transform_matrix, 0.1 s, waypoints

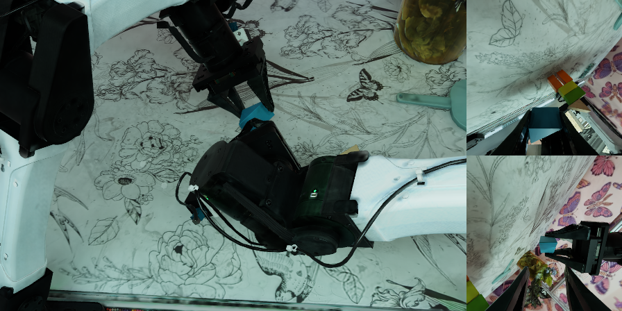R 230 -6 152, 88 9 -46, 34 53 78, 50. L 301 2 129, -34 -53 -78, 11 -84 53, 42. Camera -133 16 689, 53 3 -85, 5 -100 0
right matrix: -0.316 0.344 0.884 0.230 0.843 0.530 0.095 -0.006 -0.436 0.775 -0.458 0.152; gripper: 0.050
left matrix: 0.932 0.109 -0.345 0.301 -0.097 -0.843 -0.529 0.002 -0.348 0.527 -0.776 0.129; gripper: 0.042

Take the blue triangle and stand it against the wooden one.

right matrix: -0.313 0.350 0.883 0.230 0.846 0.525 0.092 -0.006 -0.431 0.776 -0.461 0.152
left matrix: 0.931 0.101 -0.351 0.298 -0.103 -0.850 -0.517 0.001 -0.351 0.517 -0.781 0.126; gripper: 0.029
